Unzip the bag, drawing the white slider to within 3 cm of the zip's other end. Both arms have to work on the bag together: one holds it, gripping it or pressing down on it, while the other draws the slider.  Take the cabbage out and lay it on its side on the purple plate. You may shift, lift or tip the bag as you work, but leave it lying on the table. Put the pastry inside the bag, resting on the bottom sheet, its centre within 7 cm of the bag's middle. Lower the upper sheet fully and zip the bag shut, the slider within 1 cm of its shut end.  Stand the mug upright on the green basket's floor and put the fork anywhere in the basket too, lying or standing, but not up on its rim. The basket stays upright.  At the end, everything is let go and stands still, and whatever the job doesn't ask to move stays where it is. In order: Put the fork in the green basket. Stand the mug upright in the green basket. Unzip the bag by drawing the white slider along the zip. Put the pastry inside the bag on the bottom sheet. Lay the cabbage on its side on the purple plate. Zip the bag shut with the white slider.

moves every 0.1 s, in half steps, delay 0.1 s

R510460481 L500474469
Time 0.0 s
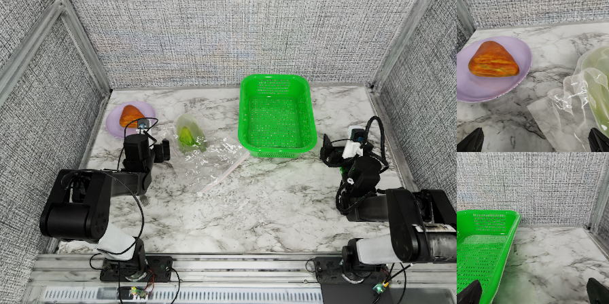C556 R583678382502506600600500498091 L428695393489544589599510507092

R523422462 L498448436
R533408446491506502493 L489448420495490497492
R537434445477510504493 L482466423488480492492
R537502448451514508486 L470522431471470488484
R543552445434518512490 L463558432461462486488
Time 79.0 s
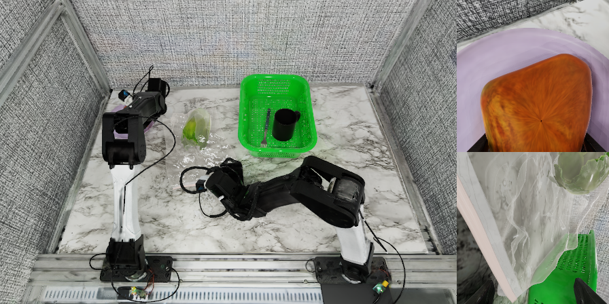C556 R496707371489547587493412547068 L401712432433568530543503590070

hold
hold
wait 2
R500500503 L498470501
R500500506 L497442503
R498500507 L495414504
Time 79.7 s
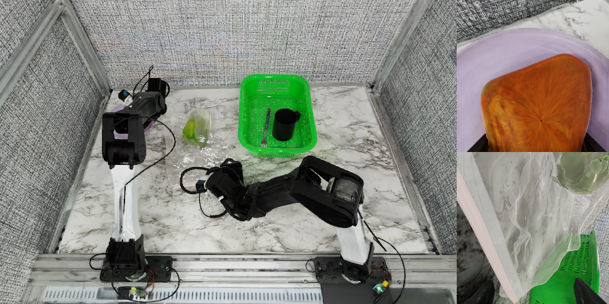C556 R496707371489547587493412547068 L401712432433568529543503590070

R499500508 L494390508
R497500508 L490384495503504500500
R497500508 L486390480499506498500
R497500505 L486430475494506500500
R498500504 L483444462492512499500
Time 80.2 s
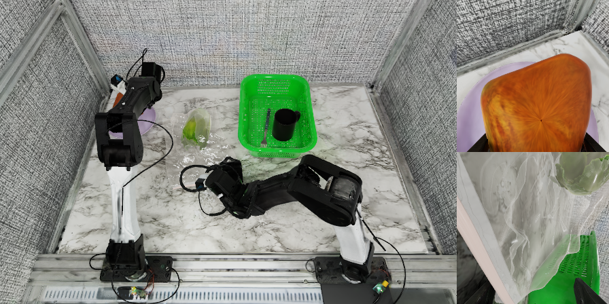C556 R495708373490547587492412547068 L400691432433566533544499590069

R498500504 L484454451492518499500
R497498505 L483454443492522499500
R498498507 L480436452500526497500
R498498507 L481426459506528498500
R498500507 L482430457504530499500
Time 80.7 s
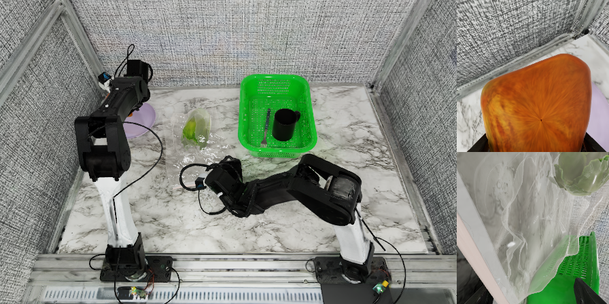C556 R495707373489547587492412547068 L396683420436568535551504586069

R498500507 L485434458502532499500
R497500508 L486440456502532499500
R497500508 L486442456502532499500
R497500505 L494462474502526499500
R495500507 L493460477502526499500
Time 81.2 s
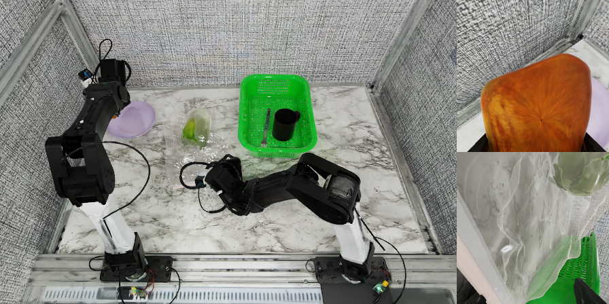C556 R495708375490548587492412547068 L392669408442568545563502578069

R497498508 L494460471499528498500
R496498511 L489454457499532498500
R498500510 L491460468499524498500
R498500504 L494458466499526498500
L497464463496530498500
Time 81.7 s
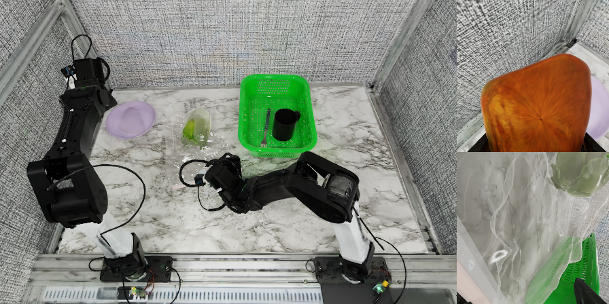C556 R495708376490548587492412547068 L388659400447566553571501570069

L494460450495534497500
L496470461496526498500
L500466463497528497500
L503468463495532497500
L499460453495534497500
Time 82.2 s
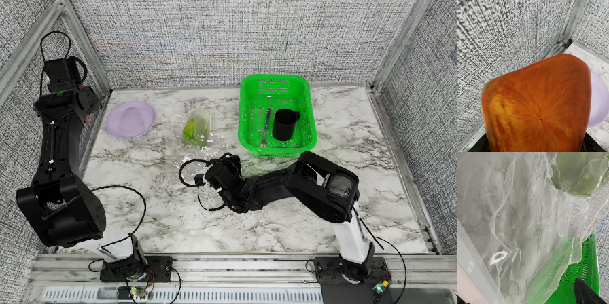C556 R494708377489547587493412547068 L385650390455567559580501560069

L497464466499526498500
L501448467502530499500
L503442466502532499500
L500438460502534499500
L502448469503528500500
